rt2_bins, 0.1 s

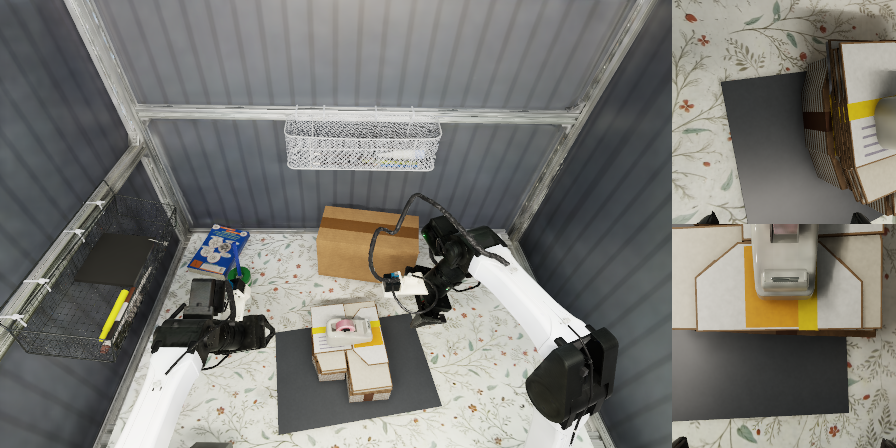R 326 -93 203, -5 42 -91, 99 13 1, 84. L 252 252 180, 43 -36 -83, 2 -91 41, 60. Camera -84 62 902, 69 3 -72, 4 -100 0

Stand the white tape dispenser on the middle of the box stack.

0 128 122 128 128 128 128 22 128 128 128 128 128 128 91
